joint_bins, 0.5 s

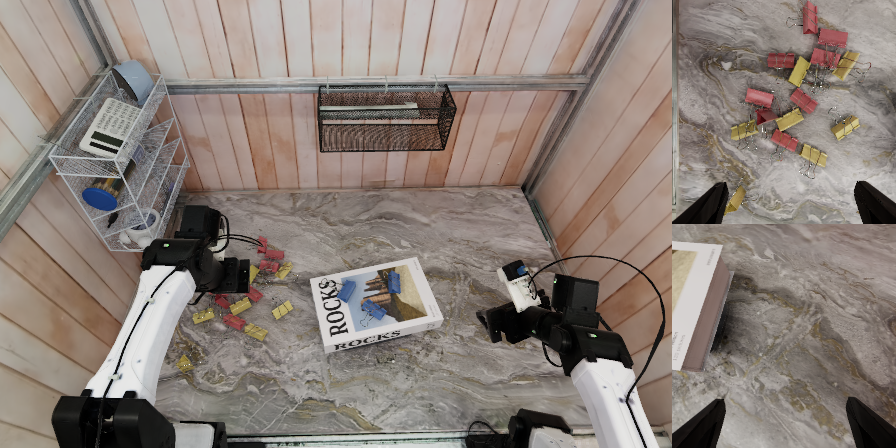R joints -12 47 38 -41 -21 -24, 248 -296 149, 65 23 -72, 33 -94 -1, 88. L joints -3 77 73 -63 -3 -3, 306 296 192, 39 3 -92, 2 -100 -3, 88. Camera -118 60 886, 64 -1 -77, -3 -100 -1

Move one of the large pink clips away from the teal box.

128 128 128 128 128 128 254 129 128 128 128 129 129 254
